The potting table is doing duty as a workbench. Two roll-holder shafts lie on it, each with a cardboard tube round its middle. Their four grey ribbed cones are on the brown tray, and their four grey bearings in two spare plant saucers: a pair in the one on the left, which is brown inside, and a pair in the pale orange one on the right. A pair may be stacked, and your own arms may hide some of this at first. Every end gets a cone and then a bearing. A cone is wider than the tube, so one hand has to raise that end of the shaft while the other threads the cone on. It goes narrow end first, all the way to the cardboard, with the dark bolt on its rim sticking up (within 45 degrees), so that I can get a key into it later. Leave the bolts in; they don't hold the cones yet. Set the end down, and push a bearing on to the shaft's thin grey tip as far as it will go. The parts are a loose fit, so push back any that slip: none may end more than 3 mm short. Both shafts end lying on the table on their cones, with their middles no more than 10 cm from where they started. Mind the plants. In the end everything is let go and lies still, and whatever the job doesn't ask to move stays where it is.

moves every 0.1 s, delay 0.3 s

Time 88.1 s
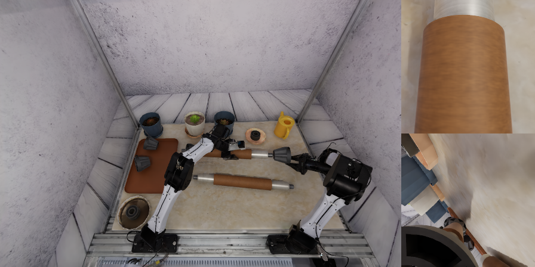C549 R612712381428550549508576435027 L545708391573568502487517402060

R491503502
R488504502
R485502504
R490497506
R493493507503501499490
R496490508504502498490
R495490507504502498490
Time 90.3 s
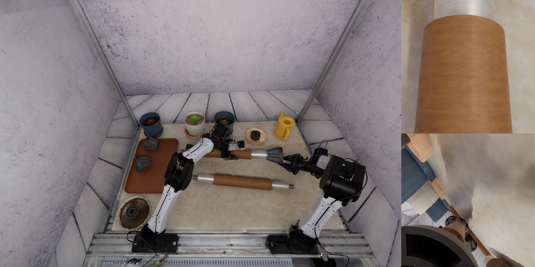C549 R602714382428548549506576435027 L545709392573569502488516402060

R503503500
R502503499
R502503499
R501503499
R501502500
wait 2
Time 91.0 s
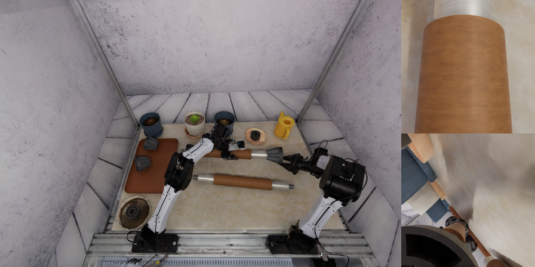C549 R602714382428548550506576435027 L545709391573569502488516402060

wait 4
R498502500
R496502501
R494503501
R493503502
R491502502
R490500503
R491499504
R490499504502498499490 L501498500
R491498504502498499490 L501498500
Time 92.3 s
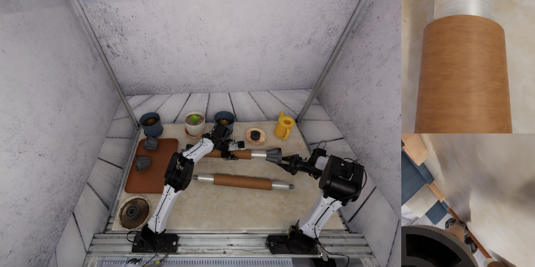C549 R601716382428549550505575434027 L545709391573569502487516402060

R493498503 L501498500
R495499502 L501497500
R498499501 L501498500
R499498501 L501498500
R499498501 L501498500
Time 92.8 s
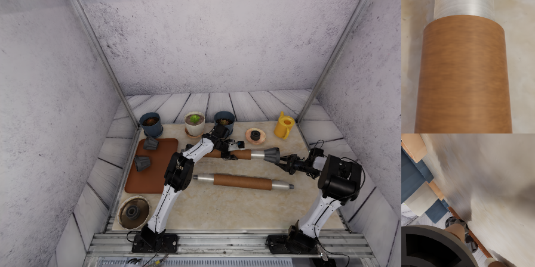C549 R598716382427548549505575434027 L545709391573569502487516402060

R499498501 L501498500
R499498501 L501498500
R499498501 L501498500
L501498500
L501498501
L501498501
L501498500
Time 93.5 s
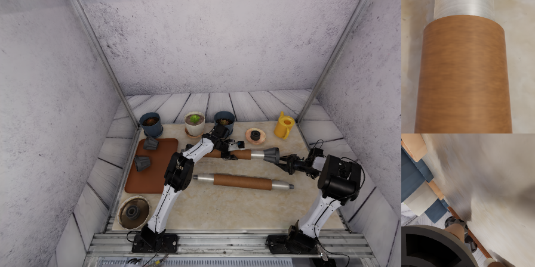C549 R598716383427548549506576435027 L545709391573569502487516402060

L501498500
R495501501
R489501502
R484502504
R482502505
